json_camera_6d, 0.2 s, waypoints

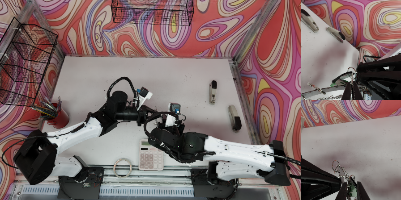R 64 70 766, -13 -54 83, 98 6 19, 13. L 30 64 782, 97 7 23, 20 34 -92, 1. Camera 932, 1 -50 -87
{"right": {"position": [0.064, 0.070, 0.766], "rotation": [0.156, -0.836, -0.525, 0.979, 0.062, 0.192], "gripper": 0.013}, "left": {"position": [0.030, 0.064, 0.782], "rotation": [0.141, -0.939, -0.313, 0.195, 0.337, -0.921], "gripper": 0.001}}

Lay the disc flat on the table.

{"right": {"position": [0.059, 0.069, 0.768], "rotation": [0.167, -0.838, -0.520, 0.977, 0.070, 0.202], "gripper": 0.013}, "left": {"position": [0.030, 0.064, 0.783], "rotation": [0.140, -0.939, -0.314, 0.194, 0.337, -0.921], "gripper": 0.000}}
